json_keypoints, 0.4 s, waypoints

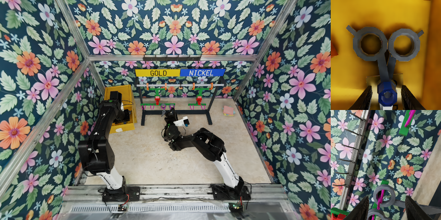R 444 0 182, 96 -25 14, 5 -32 -95, 53. L 384 320 176, 33 -2 -95, 20 -97 9, 39. Camera -117 68 886, 63 -1 -77, -1 -100 0
{"right": {"points": [329.0, 29.9, 166.1, 442.2, 11.7, 216.7, 445.8, -11.7, 148.1]}, "left": {"points": [344.6, 322.3, 289.7, 389.9, 291.5, 178.9, 377.7, 349.3, 173.7]}}

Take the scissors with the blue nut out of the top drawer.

{"right": {"points": [328.8, 29.6, 165.8, 442.0, 11.5, 216.8, 445.7, -12.1, 147.5]}, "left": {"points": [345.0, 321.9, 289.4, 387.9, 305.9, 177.5, 381.7, 335.4, 175.0]}}
